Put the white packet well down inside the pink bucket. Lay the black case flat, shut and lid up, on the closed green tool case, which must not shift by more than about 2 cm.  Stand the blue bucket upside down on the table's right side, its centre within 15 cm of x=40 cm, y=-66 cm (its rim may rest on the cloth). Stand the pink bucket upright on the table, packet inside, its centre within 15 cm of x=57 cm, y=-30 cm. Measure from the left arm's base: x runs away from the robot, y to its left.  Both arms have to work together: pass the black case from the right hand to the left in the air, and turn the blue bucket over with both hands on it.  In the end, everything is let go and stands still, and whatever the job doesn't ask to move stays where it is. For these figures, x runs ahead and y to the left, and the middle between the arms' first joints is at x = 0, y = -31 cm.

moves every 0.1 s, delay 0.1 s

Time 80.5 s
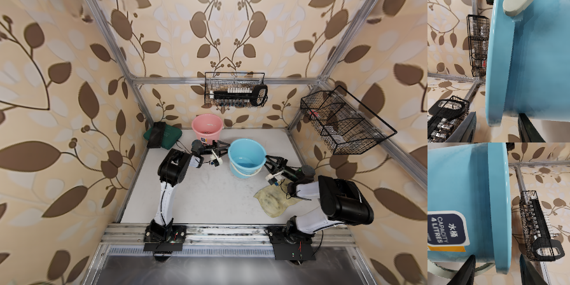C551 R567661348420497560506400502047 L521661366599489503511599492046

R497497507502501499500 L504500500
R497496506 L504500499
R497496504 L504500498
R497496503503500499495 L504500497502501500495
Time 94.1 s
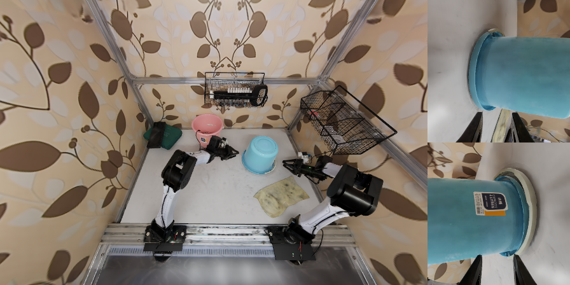C551 R604683353431542558542590486032 L535684371591539516540408496032

hold
hold
hold
hold
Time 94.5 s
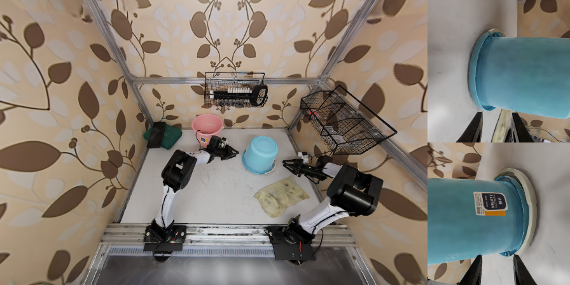C551 R604683353431542558542590486032 L535684371591539516540408496032

hold
hold
hold
hold
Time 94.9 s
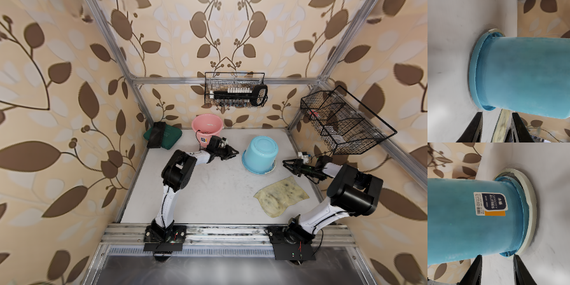C551 R604683353431542559542589486032 L535684371591539516540408496032

done
